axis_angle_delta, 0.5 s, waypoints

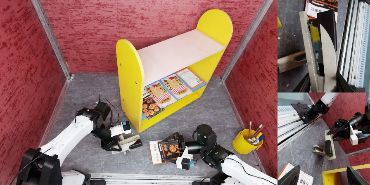R 130 -65 156, -3 97 -23, 57 21 79, 78. L 164 148 122, -16 -55 -82, -92 -21 32, 39. Camera -133 64 871, 64 -1 -77, 1 -100 2

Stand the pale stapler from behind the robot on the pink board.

right position: -0.4 3.2 -0.2; rotation: 0.12 -0.86 0.49 9.3; gripper: 7.2
left position: -3.3 -6.2 0.8; rotation: -0.61 0.30 -0.74 16.4; gripper: 0.0
